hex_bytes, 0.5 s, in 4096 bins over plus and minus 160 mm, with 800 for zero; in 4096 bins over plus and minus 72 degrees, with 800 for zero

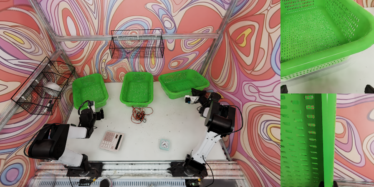R 374 695 611, -34 9 94, 1 -100 10, 9. L -364 770 498, -12 42 90, 99 8 10, 91. Camera 853, -3 76 65, 100 3 0

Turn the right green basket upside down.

7FB7F98088077FC802FFF800800800800800800000
